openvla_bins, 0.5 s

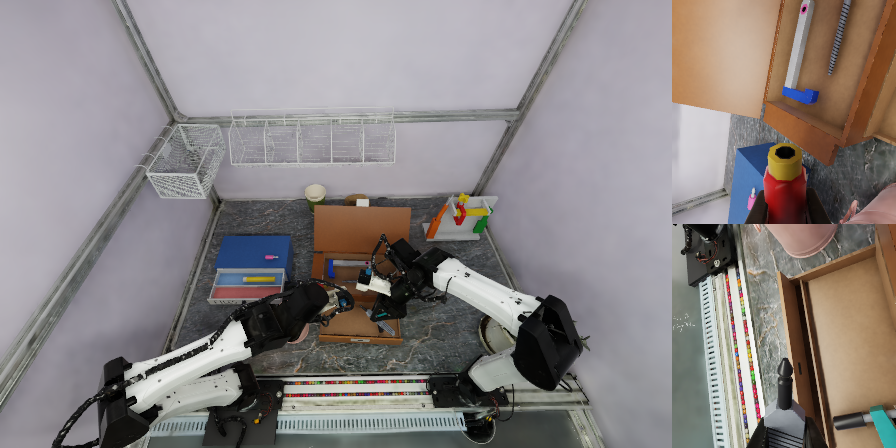R 107 251 754, -59 70 40, 18 -37 91, 20. L -61 175 746, 20 -22 95, 19 96 18, 20. Camera 888, -1 -63 -77

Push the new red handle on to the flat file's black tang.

128 128 128 128 128 128 0 148 131 124 169 125 185 0
